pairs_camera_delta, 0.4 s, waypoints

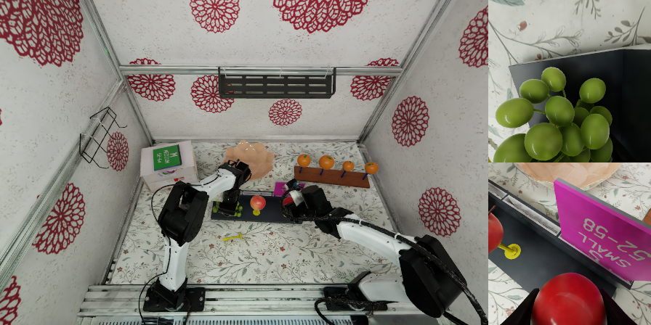R 183 165 886, -38 -3 93, 85 -41 33, 56. L -66 193 947, -11 61 78, 20 -76 62, 59. Camera 894, 0 -63 -78

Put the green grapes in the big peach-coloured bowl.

R: position x=+0 y=+0 z=+0 rotation rx=-0.1 ry=+0.0 rz=+0.0 grip=-5 | L: position x=+1 y=-2 z=+1 rotation rx=+0.6 ry=+0.6 rz=+0.1 grip=-5
